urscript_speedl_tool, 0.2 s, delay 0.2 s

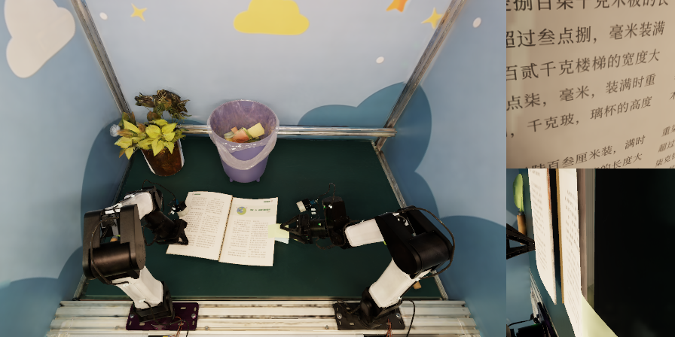R 143 820 405, -92 38 13, 38 93 -1, 42. L -206 844 367, 49 87 -8, 86 -50 -9, 0. Camera 872, 3 77 64, 100 -4 0

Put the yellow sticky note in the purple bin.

speedl(in_tool([0.003, -0.007, 0.002, 0.00, 0.00, -0.02]), a=5) # right
rq_move(255) # right
speedl(in_tool([0.000, 0.002, 0.002, 0.00, 0.00, 0.00]), a=5) # left
rq_move(255) # left
